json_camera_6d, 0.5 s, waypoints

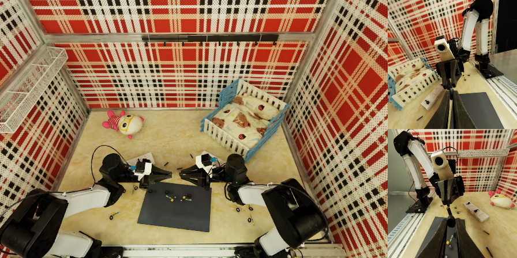R -32 166 750, -100 0 0, 0 -76 65, 14. L -93 163 730, 100 1 -3, -2 90 -43, 5. Camera 885, 0 -64 -77
{"right": {"position": [-0.032, 0.166, 0.750], "rotation": [0.003, -0.647, -0.762, -0.003, -0.762, 0.647], "gripper": 0.014}, "left": {"position": [-0.093, 0.163, 0.730], "rotation": [-0.022, -0.426, -0.905, -0.016, 0.905, -0.426], "gripper": 0.005}}

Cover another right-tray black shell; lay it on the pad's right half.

{"right": {"position": [-0.032, 0.166, 0.750], "rotation": [0.001, -0.650, -0.760, -0.003, -0.760, 0.650], "gripper": 0.009}, "left": {"position": [-0.079, 0.162, 0.738], "rotation": [-0.006, -0.459, -0.889, 0.004, 0.889, -0.459], "gripper": 0.000}}
